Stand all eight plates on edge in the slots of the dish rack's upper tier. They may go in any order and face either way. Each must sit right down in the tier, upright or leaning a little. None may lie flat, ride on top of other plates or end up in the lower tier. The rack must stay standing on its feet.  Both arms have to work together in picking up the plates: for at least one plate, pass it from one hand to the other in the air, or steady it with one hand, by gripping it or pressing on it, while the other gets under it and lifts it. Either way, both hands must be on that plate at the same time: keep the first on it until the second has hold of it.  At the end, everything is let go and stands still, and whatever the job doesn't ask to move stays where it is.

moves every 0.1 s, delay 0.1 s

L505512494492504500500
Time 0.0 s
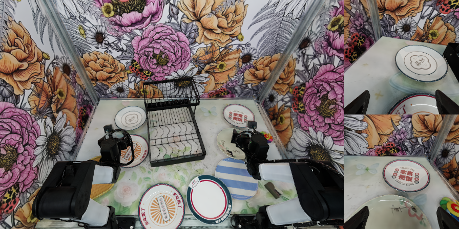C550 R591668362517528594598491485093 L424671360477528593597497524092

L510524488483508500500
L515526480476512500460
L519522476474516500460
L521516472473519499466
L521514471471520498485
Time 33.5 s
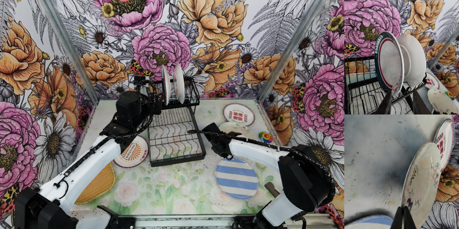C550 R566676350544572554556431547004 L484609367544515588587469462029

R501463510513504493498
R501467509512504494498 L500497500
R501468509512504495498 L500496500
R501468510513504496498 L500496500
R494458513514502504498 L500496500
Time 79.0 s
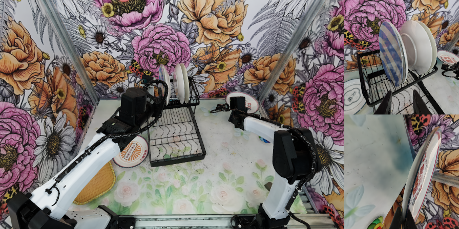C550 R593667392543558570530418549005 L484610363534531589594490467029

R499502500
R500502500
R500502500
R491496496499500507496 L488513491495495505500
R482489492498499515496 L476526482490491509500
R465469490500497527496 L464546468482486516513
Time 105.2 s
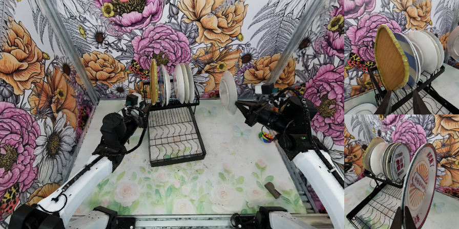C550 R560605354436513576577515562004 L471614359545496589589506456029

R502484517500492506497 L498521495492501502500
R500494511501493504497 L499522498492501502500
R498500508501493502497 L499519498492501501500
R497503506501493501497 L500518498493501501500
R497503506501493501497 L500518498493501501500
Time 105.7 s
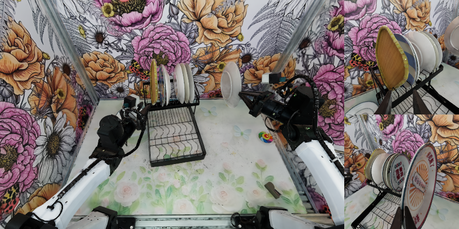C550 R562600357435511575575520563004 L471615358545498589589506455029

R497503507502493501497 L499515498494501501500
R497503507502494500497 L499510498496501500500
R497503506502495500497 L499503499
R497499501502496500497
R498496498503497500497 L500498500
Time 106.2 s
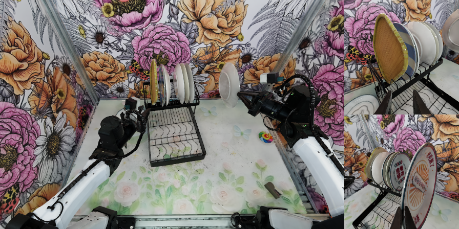C550 R561602359432511573573521565004 L471620358546504589589505454029

R499495498503498499497 L500498500
R499498499 L500498500
L500498500
R501502501 L500498500
R501502501
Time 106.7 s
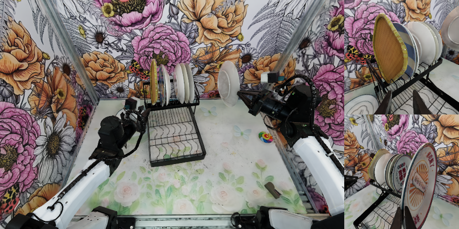C550 R561600359430508571571519568004 L471620357546504589589504454029

R501502501 L500498500
R501502501
R501502501
R501502501
R501502501
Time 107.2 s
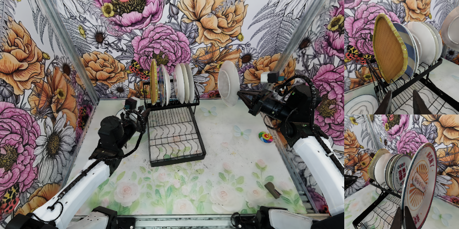C550 R561600359430508571571518568004 L471620357546504589589504454029

R501502500
R500502500
R497499509494503501497 L493510498500501510510
R494495517491506501497 L487521496499502519509
R484480528489507502497 L478538503498502533505
R474471533488506503497 L475553510496502542500
R463465534488504504497 L473565518494504549500
R460464532489504505497 L470570523492506552500
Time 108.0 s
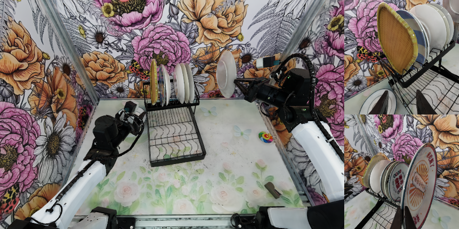C550 R554588370434513574575523562004 L461629360541517590583534456038

R455471525487502509497 L465569523492509553500
R452477518485500511497 L462563522493511553500
R454487514489498511497 L459562519492514551500
R456493513495497510497 L458564516490516550500
R470514514496498508497 L458561514488517547500
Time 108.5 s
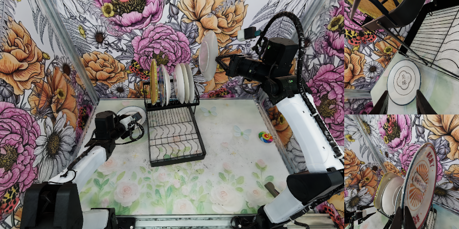C550 R535576378430512571570534563004 L444655369527549583546569445038

R482527517498500506497 L459555513488517544500
R490533517499501505497 L464546512489516539500
R492536516499501504497 L466540510490515534500
R494526510500501504497 L472535509491512527500
R494514506502500504497 L476533508492509521500
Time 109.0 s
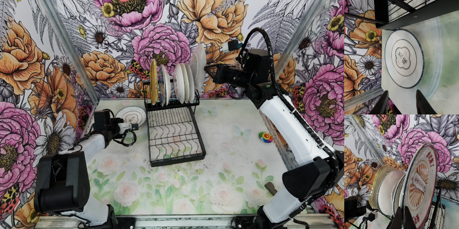C550 R531590383430517569569541560004 L432670374515565575506575434038

R494502503504500504497 L485530505493506514500
R495496500504500504497 L491527502493504508500
R495494499504500504497 L494518502495502504500
R495497499503499503497 L495511502496501502500
R495498498502499503497 L496506502497501502500
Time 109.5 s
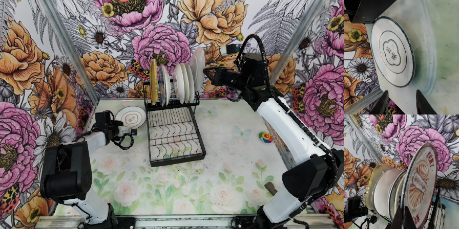C550 R531593384430516570569541559004 L428679375511571570491571430038

R495499498502499503497 L496505503
R495498498502499502497 L497506502
R496495497 L497506502
R498492497 L498507500497500500500
R500492498 L499507497497499500500
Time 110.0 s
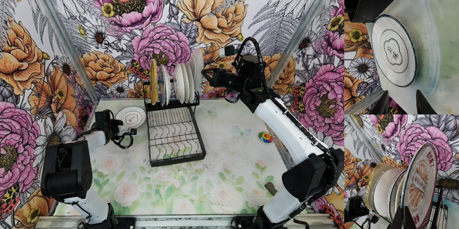C550 R529594385430514570568542560004 L427679376510571570490571430038

R501495498 L500506496
R501497498 L500504497
R501498498 L501503498
R501498498 L501502499
R501498498
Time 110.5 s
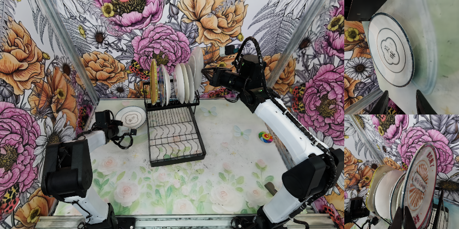C550 R529593385430513570568542561004 L427680376509572569490569429038

R501498498
R501498498
R501498498
R501499498
hold
hold
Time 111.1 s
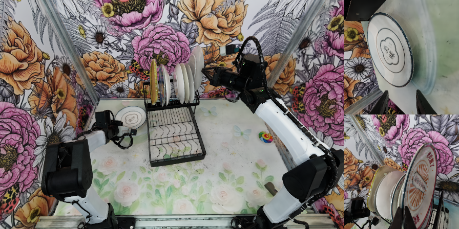C550 R529592384429512570568541561004 L427680375509572568490569428038

R500503501
R500504501
R500503501
R498506504501501502497 L501504500
R495509507504502504497 L502507501
R492521509503502503497 L503514502501501500500
R490527509503501501497 L503518504
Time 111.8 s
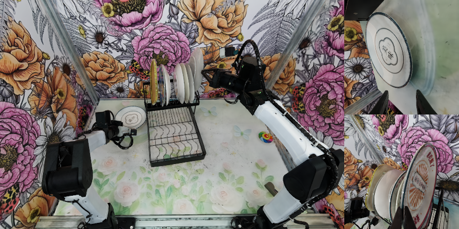C550 R528597385430512570568542560004 L427682376509573568491568428038

R491526507504501499497 L505521505503501500500
R493525507504501498497 L506521507503501500500
R495524507505501495497 L507517511504501500500
R495524506504500492497 L506512514505500500500
R493519505504499492497 L505507516505500500500
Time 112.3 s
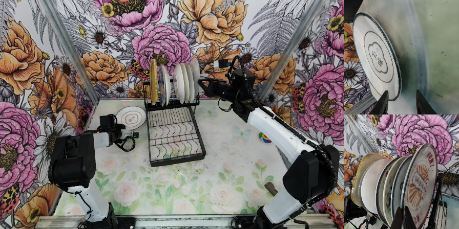C550 R527609386431515571570539559004 L428692377510573567491568427038

R493516504503499493497 L504502519505500500500
R494515505502500495497 L503497521505500501500
R495514505501500496497 L502495521504500501500
R496513505500500497514 L502496517
R496511505500500498512 L502496513
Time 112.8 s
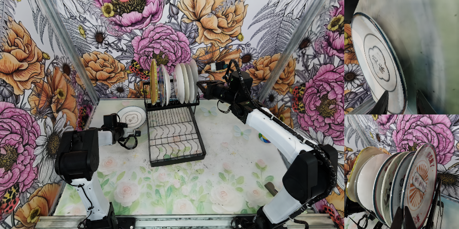C550 R526610385431516571571533561006 L429693383510571569490570429038

R496512505499500499509 L502496509501500500461
R496521504494500498500 L502496506501500500461
R503523495492499497500 L501496504501500500484
R509522487492498497500 L501502499499500500495
R519520476492498497540 L501503497498500500495
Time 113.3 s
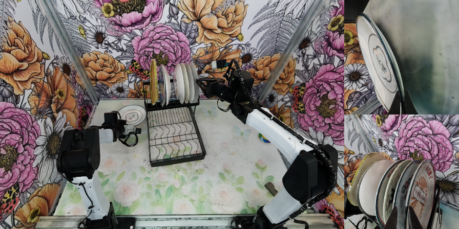C550 R526607385432512572571530563015 L429691386510570571490572431006

R528514467492498498540 L501503497498500500495
R535508464493499499540 L502492496501501499495
R539506466493500499539 L503480494504502498495
R533512472492500498530 L496462495506502498495
R527518477491500498512 L489444495509502498495
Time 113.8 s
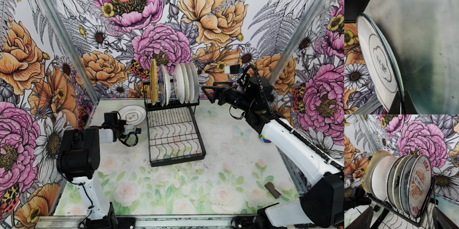C550 R538602371431510572571529564092 L430690386510569572490572432005

R520523485490500498500 L485436498510502498496
R516526490489500498500 L481427505515502498496
R510525496489500499500 L485425514519502500496
R507526498490500499500 L491424521522504501496
R505526500490500499500 L497429524522505502496
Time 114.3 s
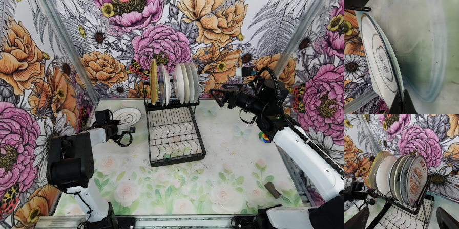C550 R542601367431510572571528564092 L423684380509573568496568427005

R505525501490500499500 L500435524522506502496
R505522501491500499500 L500440522521505502496
R505522501491500499500 L499442522521505502496
R504520501491501499500 L499442522521505502496
R502516501493500499500 L499441522521505502496
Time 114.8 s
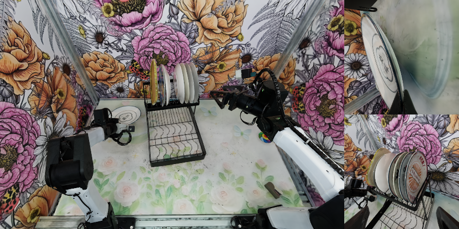C550 R543604366431513571571530563092 L423682380510572569496569428005

R500510501495500500500 L499444522520504502496
R500506501 L499453520517503502496
R500503502 L499468516513502502496
R500502502 L499485510508501502496
R500501502 L498497505504500501496
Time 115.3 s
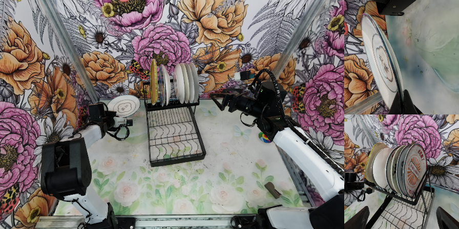C550 R543607366431517571572533562092 L423668385513561578492579440005

R500501502 L498501503
R500501502 L498503501
L499505500
L499506499
L500507498
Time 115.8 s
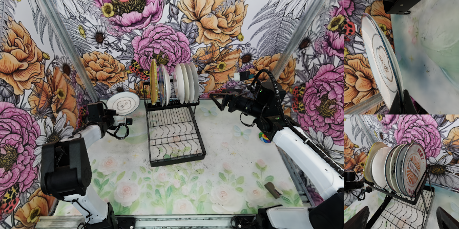C550 R543608367431517571572534561092 L423666387512558581491582443005

R500498500 L500508498
L500508498
L500508498
L500507498
L500506498
L500505499
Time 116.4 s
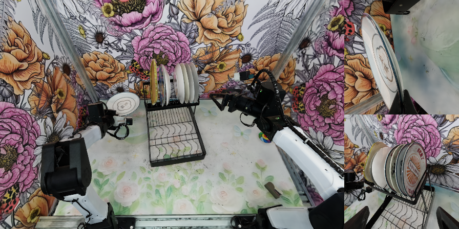C550 R543608367431517571571534561092 L423666386513558581491582443005

L499504499
L499504500
L499503500
L499503500
hold
hold
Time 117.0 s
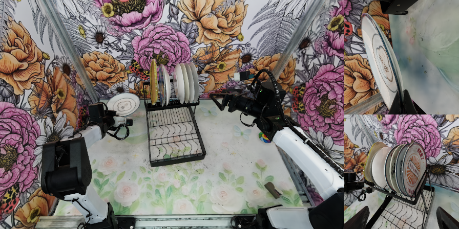C550 R543608367431517571571534561092 L423667386513559580492581442005

hold
L498492494496492493496
L496484489493484486496
L502464485493477475496
L509439484496473467496
L521411488503473461496
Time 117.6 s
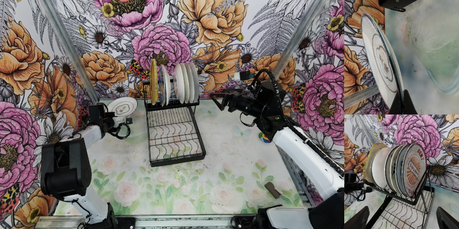C550 R543608367431517571571533561092 L422668382509566575518573434005

L531395492507474457496
L537394489508475456496
L537401484505476455496
L532406476503474455496
L526407470502472455496
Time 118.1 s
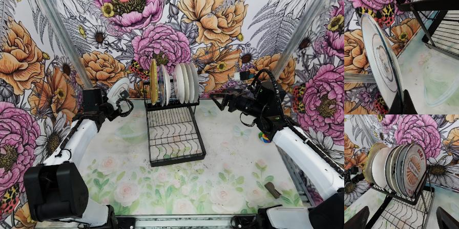C550 R543608367431517571571533561092 L434632380515552584570554454005

L527406468503475454496
L531404468505480453496
L538410471506489455496
L542418474506497457496
L546429476504504461496
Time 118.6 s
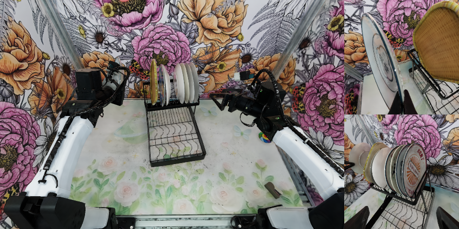C550 R543608367431517571571533561092 L448601373522539590596507474005

L550435477503510463496
L551438483506514470496
L550441490510516475496
L536471501509512484496
L523498510508507490496
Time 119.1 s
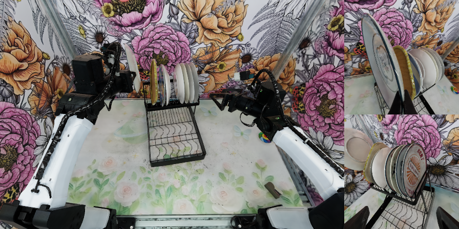C550 R543608367431517571571533561092 L465585369545524586588471462005

L512518513506503495496
L507528513504502498496
L504515508505501500496
L504500505509502500496
L504484502511502500496
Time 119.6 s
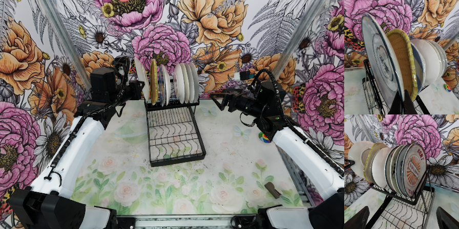C550 R543608367431517571571533561092 L468601373547529583586464463005

L504480501512502501496
L503478499510502501496
L503480499510502502496
L503482498509502502496
L502483498508501502496
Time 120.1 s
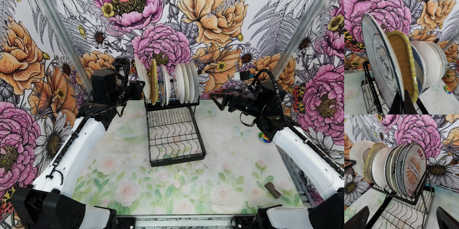C550 R543608367431517571571533561092 L468601374548526584585464462005

L502484498508501502496
L502487497506501502496
L501490497504501501496
L500493497
L500494497
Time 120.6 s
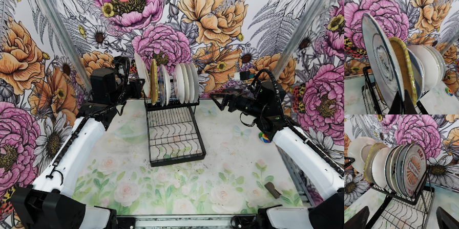C550 R543608367431517571571533561092 L468598375548522585586468460005

L500495497
L500495497
L499495497
L500496498
L500498499
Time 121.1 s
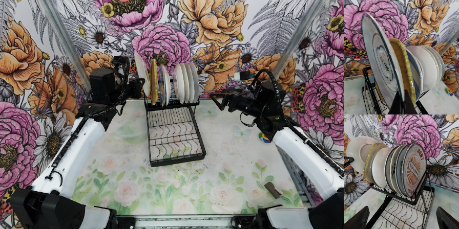C550 R543608367431517571571533561092 L468597374549521585585468459005

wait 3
L502509504502499501496
L503517508503498501496
L503530509503498502496
L503542510500498504496
L501547508498498508496
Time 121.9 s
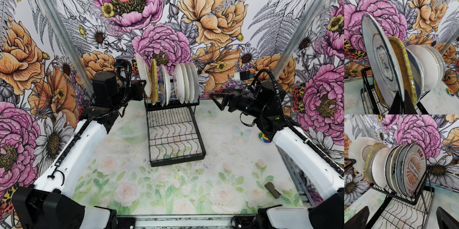C550 R543608367431517571571533561092 L470603375549520585585469457005

L500545507497497511496
L499535507498497511496
L500530506498498509496
L499523506499498507496
L498522506498498505496
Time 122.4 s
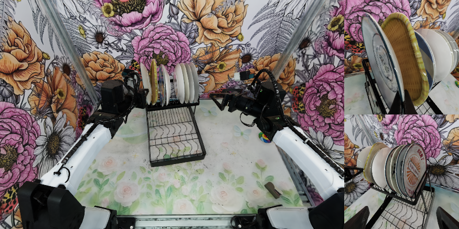C550 R543608367431517571571533561092 L471611375547525585588477458005

L498520506497498503514
L498519506497498502511
L498520506496498502508
L499530503491498502500
L495535492487499502500
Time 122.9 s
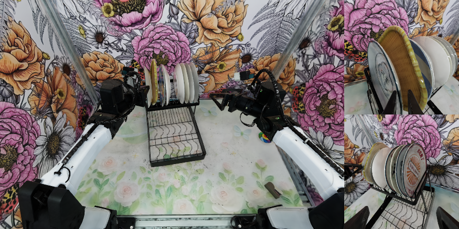C550 R543608367431517571571533561092 L471607376547518587588482456015

L491535482486499502500
L485529468486500502540
L481518458488501502540
L477509454490500501540
L477510454490501501538
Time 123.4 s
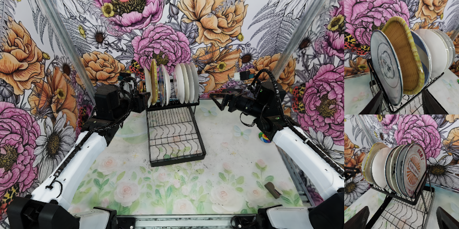C550 R543608367431517571571533561092 L467608368546521586589481458059

L482517461489501501528
L484522468488501501510
L489526478487501500500
L491527485487501500500
L496529491487501500500
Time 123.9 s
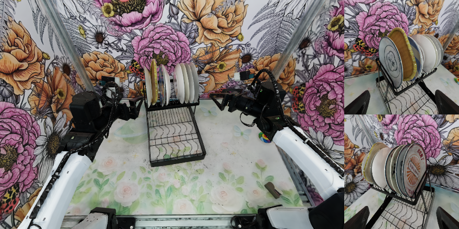C550 R543608367431517571571533561092 L459601355545518588589483458092

L498530495487501500500
L499530496488501500500
L499529497488501500500
L499528497488501500500
L499527497489500499500
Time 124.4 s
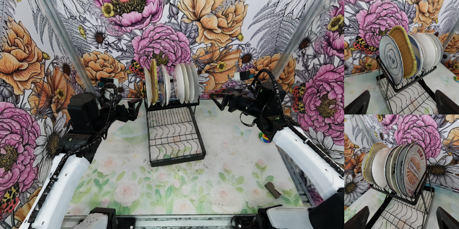C550 R543608367431517571571533561092 L459602354545520587589483458092

L499524498490500499500
L500519498492500499500
L500510499495500499500
L500505500497500499500
L500502500
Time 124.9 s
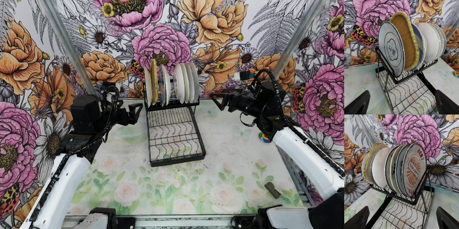C550 R543608367431517571571533561092 L458608353545527585589480459092

hold
hold
hold
hold
hold
